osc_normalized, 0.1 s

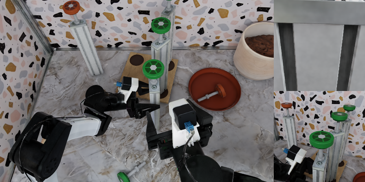R 215 -35 406, 94 32 -11, 32 -95 2, 86. L 351 1 227, 8 -99 11, -100 -7 4, 66. Camera 0 -10 853, 51 10 -85, 6 -100 -8

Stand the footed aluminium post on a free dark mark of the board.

[0.001, 0.002, -0.002, 0.000, 0.000, 0.000, -0.89, 0.001, 0.000, 0.003, -0.003, -0.002, 0.005, -0.42]
